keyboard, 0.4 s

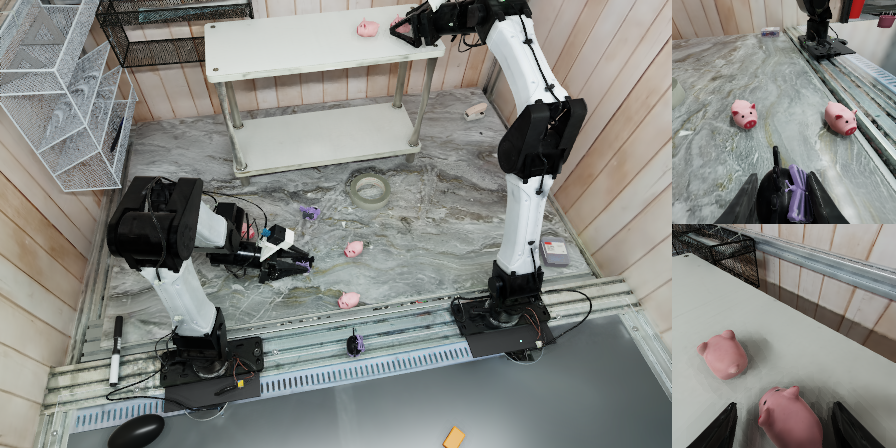R 148 466 865, -75 38 54, 58 0 81, 66. L -70 782 452, 96 27 0, -1 3 -100, 33. Camera 831, 0 81 58, 100 0 0

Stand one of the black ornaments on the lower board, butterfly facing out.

R> d43 r29 s29 i2 e5 L> d4 r45 w13 i11 l1 x19
